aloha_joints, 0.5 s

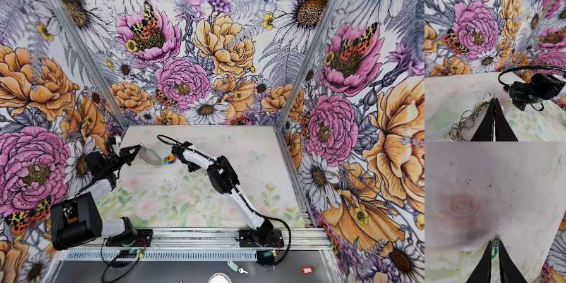R joints 47 145 126 -77 30 27, 377 -19 35, 32 -40 -86, 27 -83 49, 12. L joints 23 76 31 44 62 -21, 351 289 242, 77 -64 -1, -59 -72 37, 2. Camera -149 -83 875, 65 1 -76, 0 -100 0
[0.396, 1.321, 0.533, 0.766, 1.091, -0.361, 0.02, 0.818, 2.525, 2.205, -1.352, 0.520, 0.479, 0.13]

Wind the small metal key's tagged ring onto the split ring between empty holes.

[0.396, 1.321, 0.533, 0.766, 1.091, -0.361, 0.00, 0.809, 2.553, 2.202, -1.368, 0.518, 0.482, 0.13]
